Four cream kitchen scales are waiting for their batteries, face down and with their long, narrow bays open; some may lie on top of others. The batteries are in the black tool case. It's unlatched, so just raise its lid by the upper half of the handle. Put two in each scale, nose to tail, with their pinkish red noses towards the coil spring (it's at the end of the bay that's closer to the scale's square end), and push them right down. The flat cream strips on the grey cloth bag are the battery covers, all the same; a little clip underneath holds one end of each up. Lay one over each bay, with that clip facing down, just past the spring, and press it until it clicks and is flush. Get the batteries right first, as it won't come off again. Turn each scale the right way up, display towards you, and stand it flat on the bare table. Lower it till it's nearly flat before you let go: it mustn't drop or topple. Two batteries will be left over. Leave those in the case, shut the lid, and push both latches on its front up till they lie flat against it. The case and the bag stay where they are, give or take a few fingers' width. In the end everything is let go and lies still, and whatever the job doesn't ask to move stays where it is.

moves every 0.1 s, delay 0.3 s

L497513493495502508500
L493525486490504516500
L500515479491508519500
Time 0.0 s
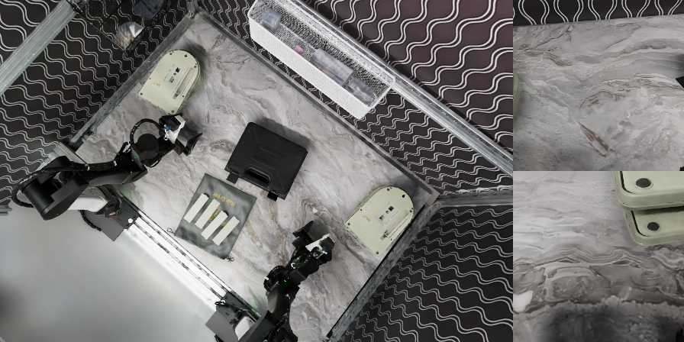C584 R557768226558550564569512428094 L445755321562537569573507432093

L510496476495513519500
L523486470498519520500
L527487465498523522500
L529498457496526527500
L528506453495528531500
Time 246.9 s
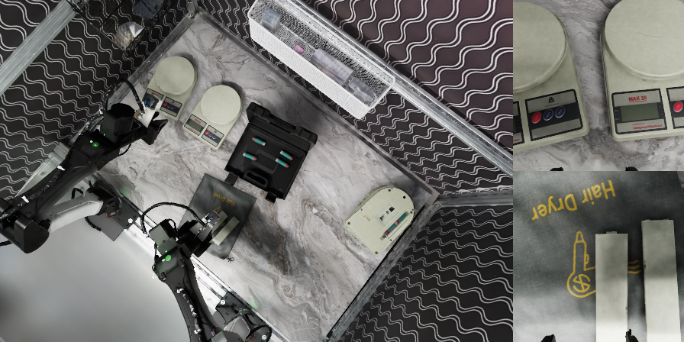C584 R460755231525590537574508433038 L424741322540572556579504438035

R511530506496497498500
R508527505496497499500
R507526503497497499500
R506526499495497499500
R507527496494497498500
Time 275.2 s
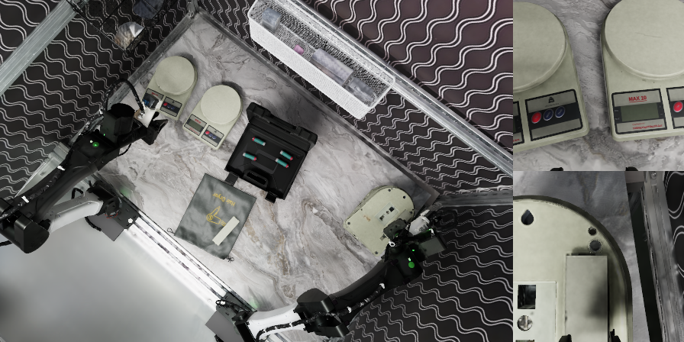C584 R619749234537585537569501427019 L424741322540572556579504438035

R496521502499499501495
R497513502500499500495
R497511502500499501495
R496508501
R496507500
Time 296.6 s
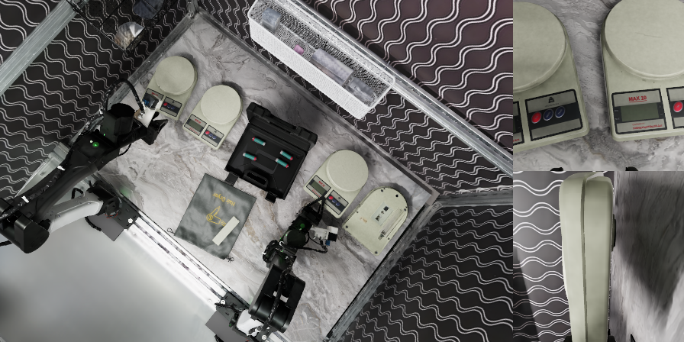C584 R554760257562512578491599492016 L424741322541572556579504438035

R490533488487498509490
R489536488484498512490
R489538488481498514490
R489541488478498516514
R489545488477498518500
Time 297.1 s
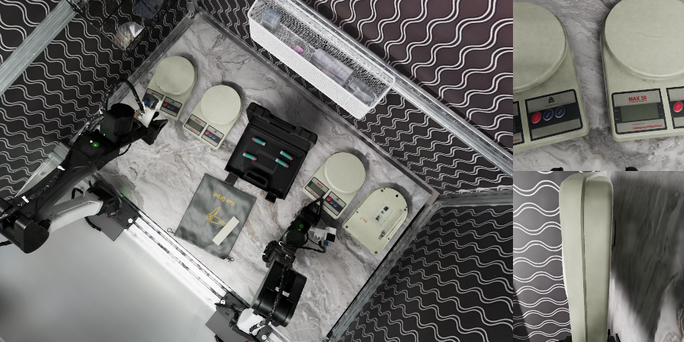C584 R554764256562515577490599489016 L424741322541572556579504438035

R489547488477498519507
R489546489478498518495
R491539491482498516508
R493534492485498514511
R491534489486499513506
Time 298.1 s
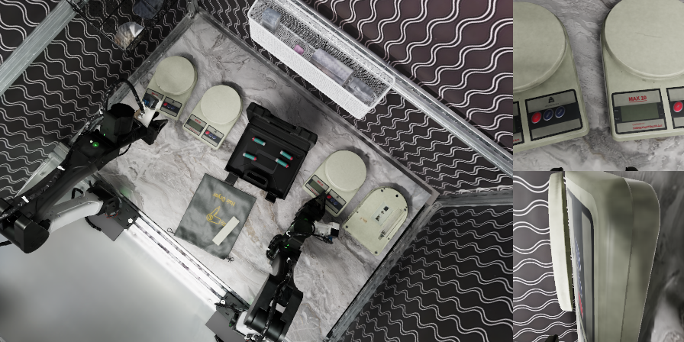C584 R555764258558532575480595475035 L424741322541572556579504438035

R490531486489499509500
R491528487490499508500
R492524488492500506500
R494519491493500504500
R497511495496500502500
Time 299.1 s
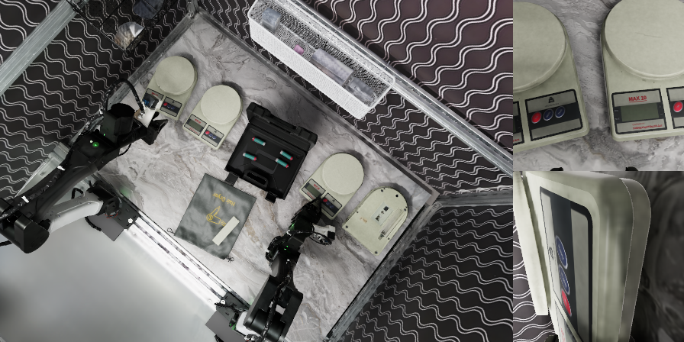C584 R552771254554544572472590466035 L424741322541572556579504438035

R495498493
R493497490501500499500
R492497489
R487507483496500501500
R482519475491500503500
R480519472484498504500
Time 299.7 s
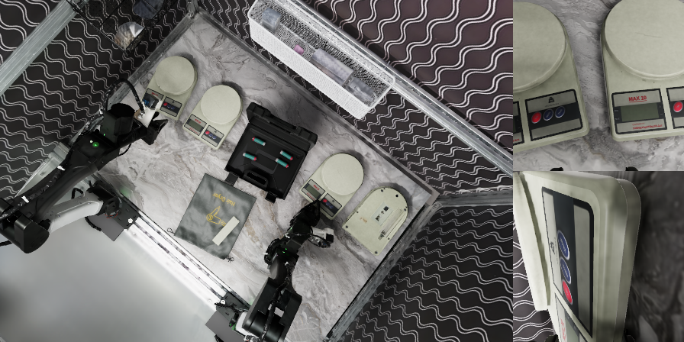C584 R550772252554544571471590466035 L424741322541572556579504438035

R479517472479495504500
R483497483479491499500
R487481494481487494500
R487469507484478486500
R486461519486470480500
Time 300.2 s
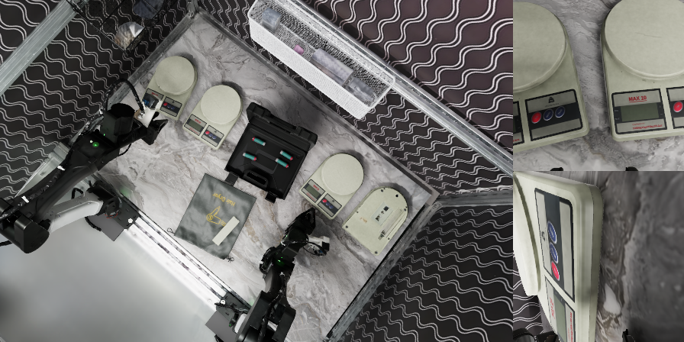C584 R546770244552550569471587459035 L424741322541572556579504438035

R482467523486461473500
R480476523486455467500
R478491521484451464500
R478499519484448462500
R478505519485447462500
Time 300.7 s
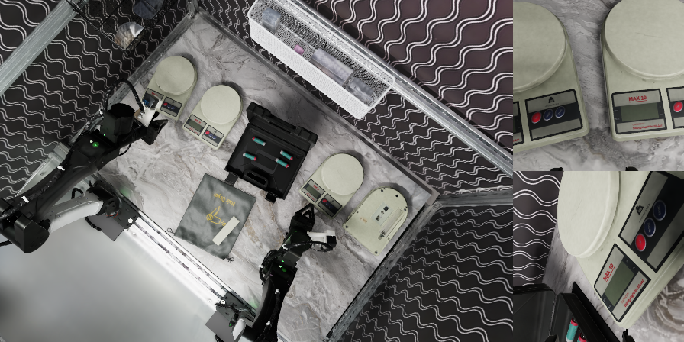C584 R543753248543547578505584447035 L424741322541572556579504438035

R477513519484445463500
R476522516483445465500
R475524513483444466500
R475522511484444467500
R475521509485444468500
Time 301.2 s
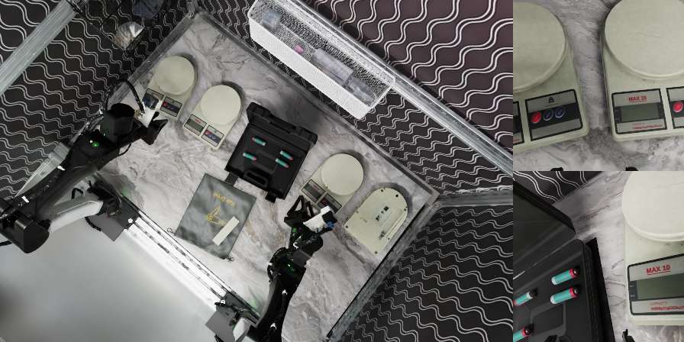C584 R540750254514547587569559458035 L424741322541572556579504438035

R475520507485444469500
R476521505485444470500
R476521505484444470500
R477520505484444470500
R476519514487446469493
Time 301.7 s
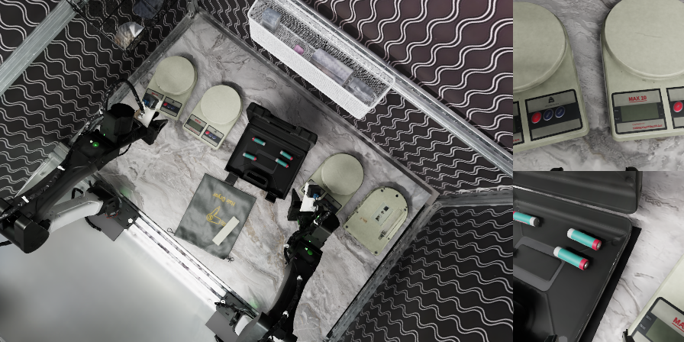C584 R538750263485560579599515507035 L424741322541572556579504438035

R479519522490448468493
R479529528492457473492
R479537532493465478500
R477545518491477488500
R479547506489486496500
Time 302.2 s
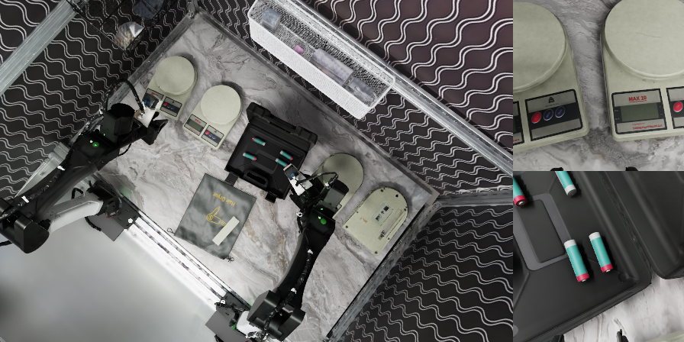C584 R536746275474574562578478559028 L424741322541572556579504438035

R485537495490493501500
R492525494492496502500
R493519495493498503500
R493517495493498503500
R493517495493498504500
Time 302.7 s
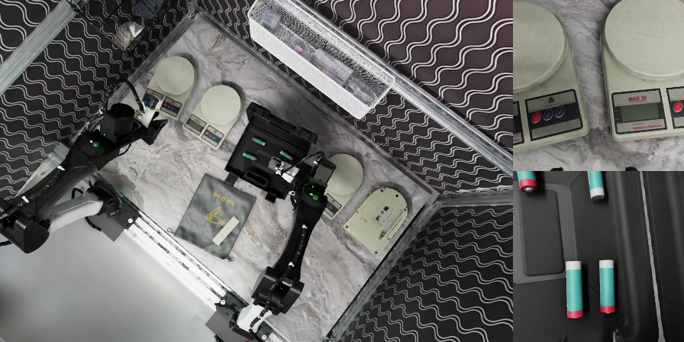C584 R530755286473581553552466579025 L424741322541572556579504438035

R492517495494498504500
R492516495494499504500
R493512495496499503500
R494505497498499502500
R496501499
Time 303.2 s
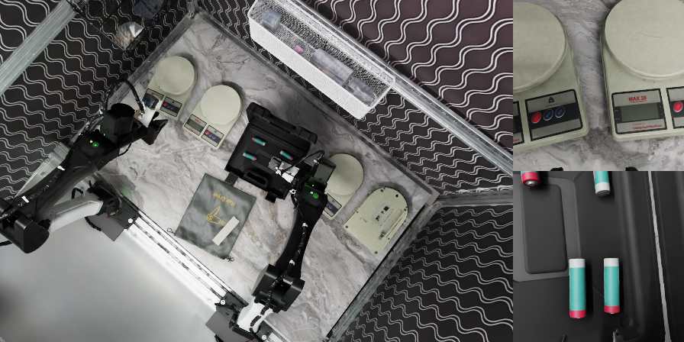C584 R530757286472582550551469580025 L424741322541572556579504438035

R498501500
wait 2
R497505506501501500500
R496509513502502500500
R494515515
R493520515
R495519513
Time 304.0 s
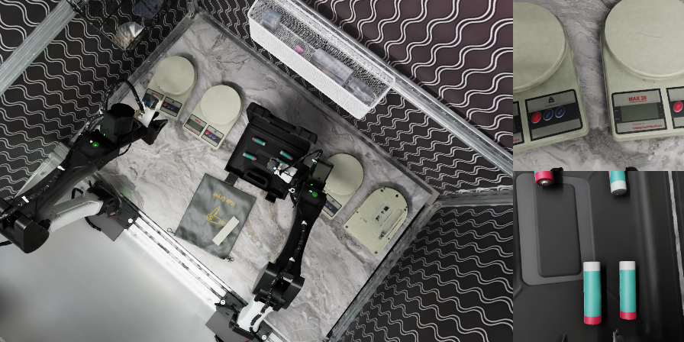C584 R528759285471583548551471581025 L424741322541572556579504438035

R498518511
R500517509500503500500
R500518507499503500500
R501514505
R502508504
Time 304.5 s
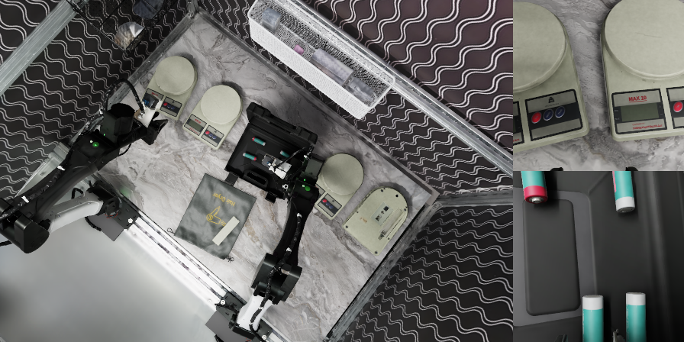C584 R524766290469582548550471582025 L424741322541572556579504438035

R503502504
R504500503
R504500503
R504501502
R503501501500501499494
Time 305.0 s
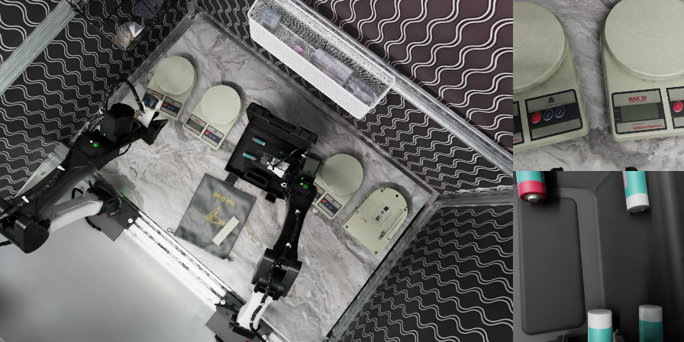C584 R523770290469583547551473582025 L424741322541572556579504438035

R502501500500501499494
R501501499499500499488
R500501499499500500490
R500501499499500500492
R499501499499500500493
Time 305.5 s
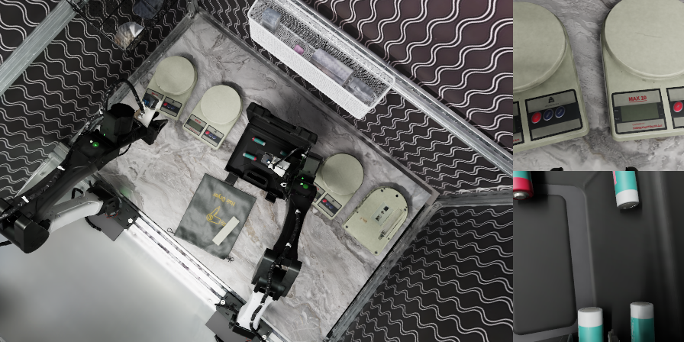C584 R524769291471583548552472581017 L424741322541572556579504438035

R499501499499500500495
R499500499500500500495
R500500499500500500504
hold
hold
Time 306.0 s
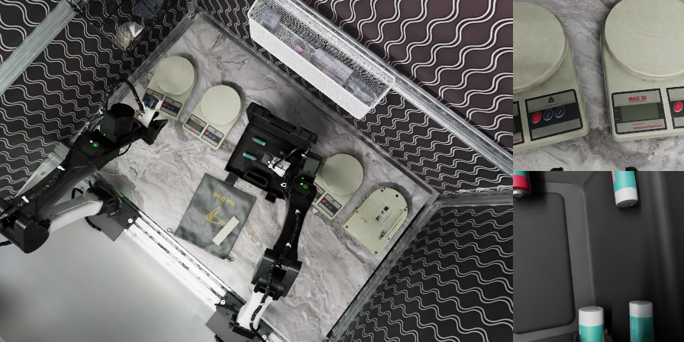C584 R524770291471583548552471580013 L424741322541572556579504438035

hold
R500493501501500499500
R501485503503500499500
R502473504507500497500
R502461505510500496500
R498447498513501496500
R495432493516502495500
R509430485516510498500
R525434482516517500500
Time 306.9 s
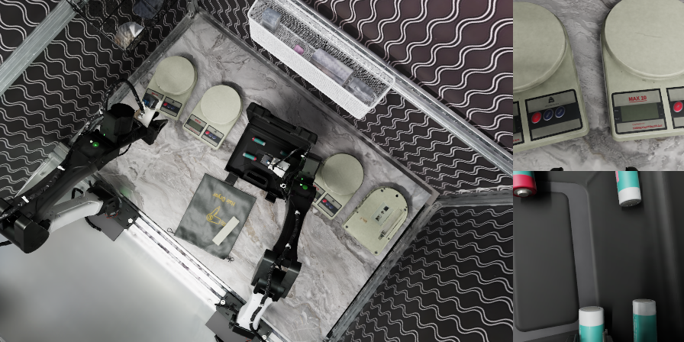C584 R524769290471583549552471580013 L424741322541572556579504438035

R551453476512527504500
R572470470508535508500
R584479466506540510500
R584480466506541511500
R579477468507541510500
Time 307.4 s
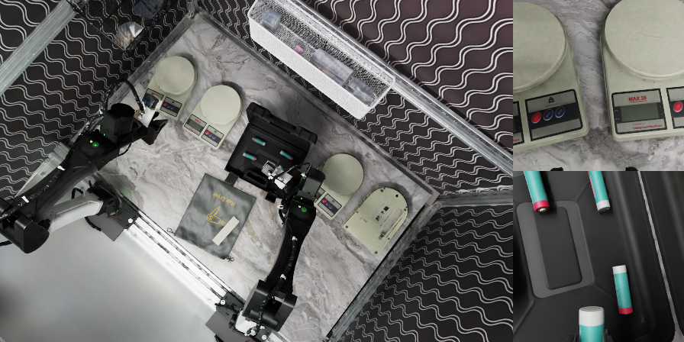C584 R528753280479577560565465568013 L424741322541572556579504438035

R579474470507541509500
R579475469507541509500
R580477467506541509500
R581477467506542509500
R582478468505542509500
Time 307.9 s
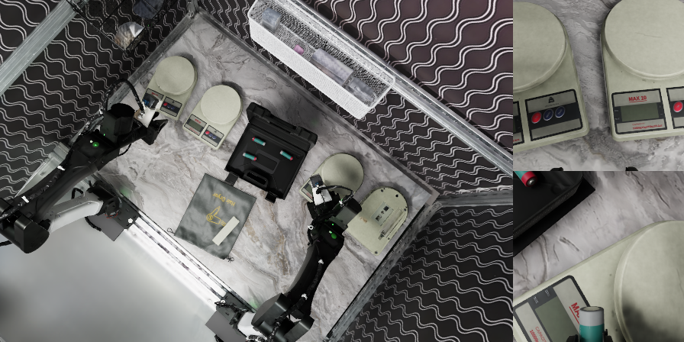C584 R556756265498578563593478530013 L424741322541572556579504438035

R581484468504542510500
R580492465503541511500
R578492467504538509500
R578489471505534506500
R567492478505527503500
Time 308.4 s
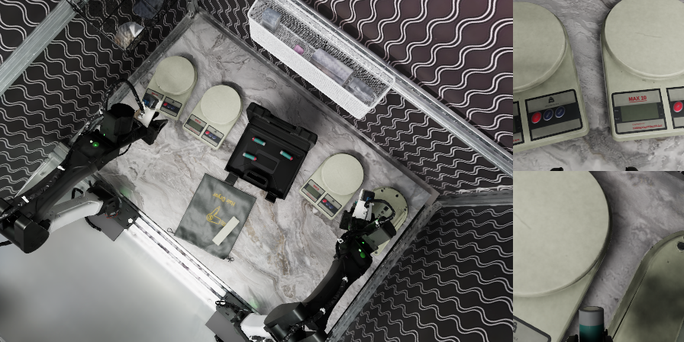C584 R588753248523578558596492473013 L424741322541572556579504438035

R555498482505520501500
R537506485503514501500
R527510487502509500500
R519502492502506499500
R516492496503504497500
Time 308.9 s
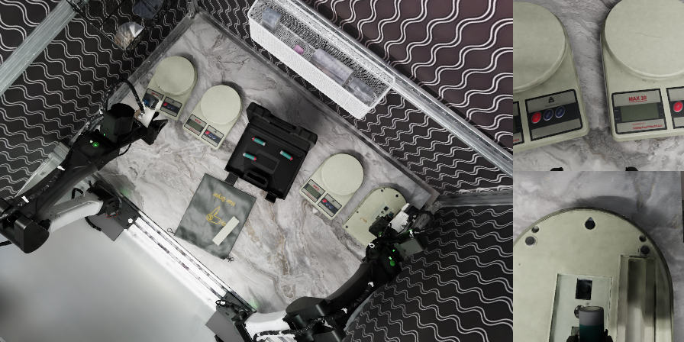C584 R611754239536579550581500442013 L424741322541572556579504438035

R516485498503503495500
R515484499503502495500
R515483498503502494500
R515484498503501495500
R513487498502501495500
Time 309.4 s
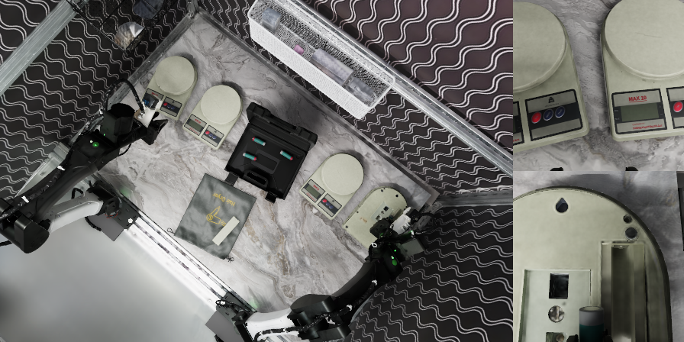C584 R614761237535581547577504436013 L424741322541572556579504438035

R511489499502501496500
R505495501
R501499502
hold
hold
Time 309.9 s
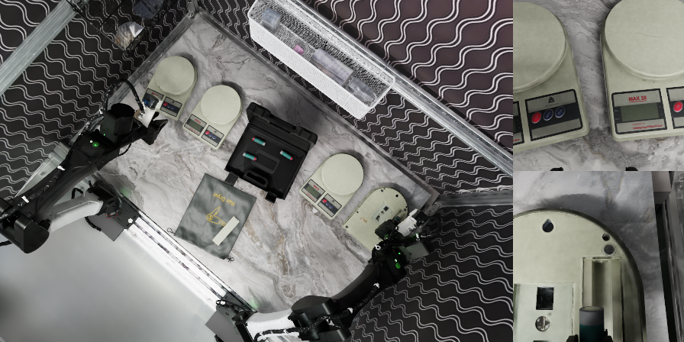C584 R618757236539579548576502435013 L424741322541572556579504438035

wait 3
R502505502
R505509504499499501500
R511511508499499500500
R515512511500498500500
R512513509
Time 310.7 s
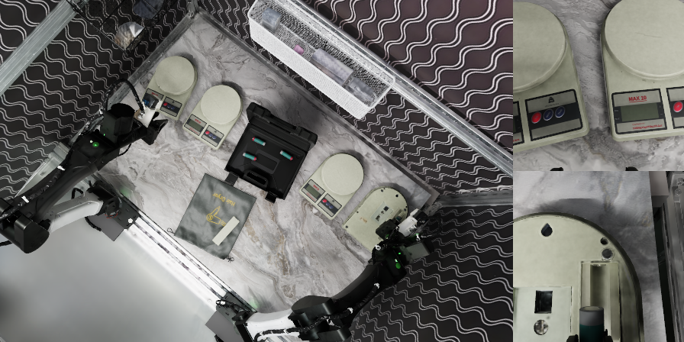C584 R618757236539578548576502435013 L424741322541572556579504438035

R507513506499498500500
R500515503499498502500
R497515501498498502500
R497511501
R497508501
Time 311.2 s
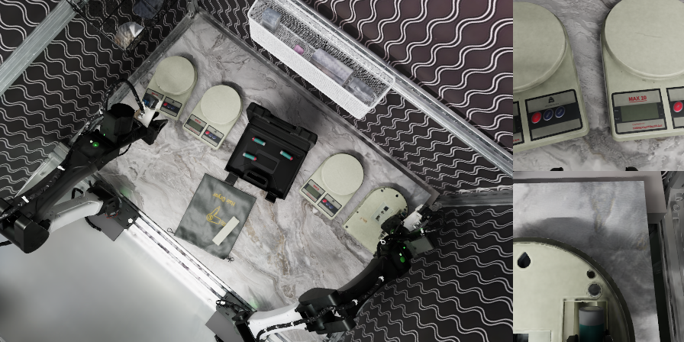C584 R625761240541577549576501435013 L424741322541572556579504438035

R498508500
R498508500
R498508500
R498508500
R498508500
R498507499
R498507499
R498507498
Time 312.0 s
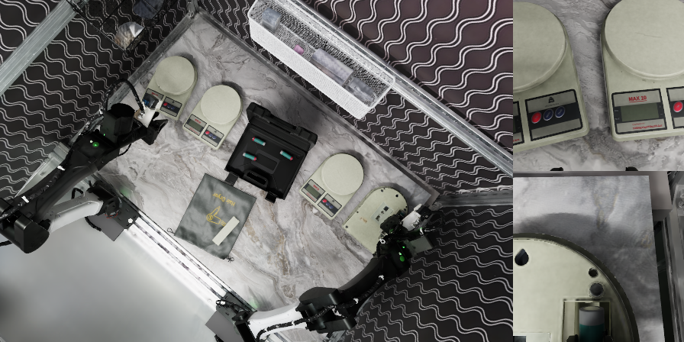C584 R624762240540577549577501436013 L424741322541572556579504438035

R498505497
R499499497
R499499497
R499499498
R499499498
